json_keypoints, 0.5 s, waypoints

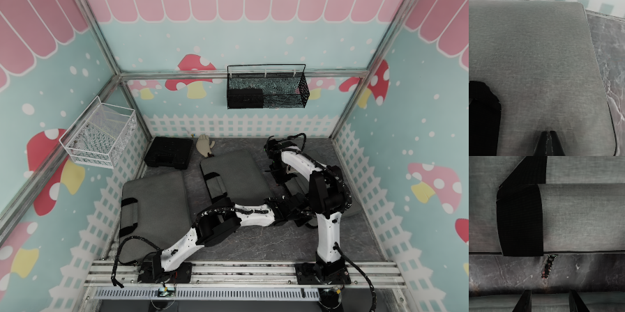R 388 -184 68, 5 -17 -98, -95 -32 1, 31. L 233 -289 58, 30 -76 -58, -93 -36 0, 0. Camera -124 34 883, 63 1 -77, 1 -100 0
{"right": {"points": [382.3, -164.0, 186.2, 412.0, -175.9, 67.8, 363.9, -192.0, 68.2]}, "left": {"points": [197.5, -198.5, 128.0, 224.0, -293.0, 58.3, 242.6, -285.7, 58.3]}}

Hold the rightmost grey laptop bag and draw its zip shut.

{"right": {"points": [382.6, -163.8, 187.7, 410.9, -176.0, 69.1, 363.3, -192.0, 70.0]}}
